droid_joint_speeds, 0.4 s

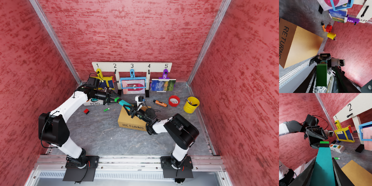R joints 40 98 34 74 -18 35, 306 26 223, 51 85 13, 77 -38 -51, 33. L joints -12 95 80 -42 58 -55, 345 86 240, 10 -89 -45, 36 -39 85, 45. Camera -125 -63 881, 63 0 -77, 1 -100 0

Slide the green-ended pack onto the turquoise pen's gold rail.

[0.01, -0.04, -0.04, 0.04, -0.01, 0.40, 1.00, 0.27, 0.00, 0.23, -0.56, 0.17, 0.51, 0.31]
